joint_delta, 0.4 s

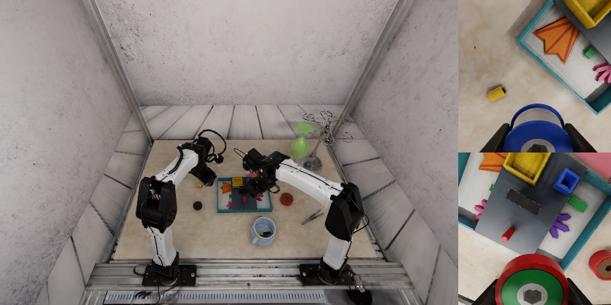R joints 43 106 94 -68 2 11, 295 -47 147, 16 9 -98, 52 -86 1, 62. L joints -17 108 91 -64 7 28, 365 176 119, 11 -14 -98, -71 -70 2, 49. Camera -144 76 886, 67 0 -74, 0 -100 0

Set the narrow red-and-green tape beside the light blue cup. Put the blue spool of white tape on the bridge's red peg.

R438383358535486437459 L407434463501477396457
